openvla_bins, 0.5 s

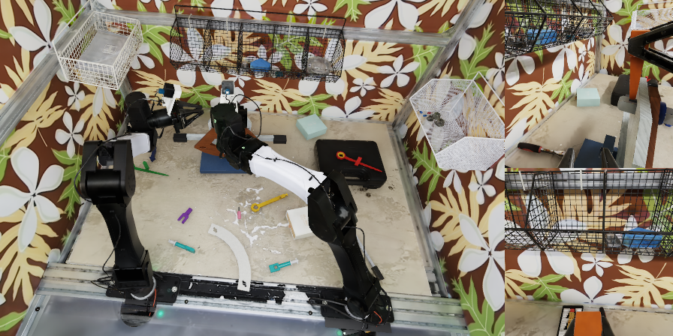R -67 -204 843, -2 -78 63, 100 1 3, 16. L -173 -186 904, 94 -25 21, 33 77 -55, 23. Camera 876, 3 -57 -82

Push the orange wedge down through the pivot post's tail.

128 129 130 128 128 128 0 128 128 128 128 128 128 61
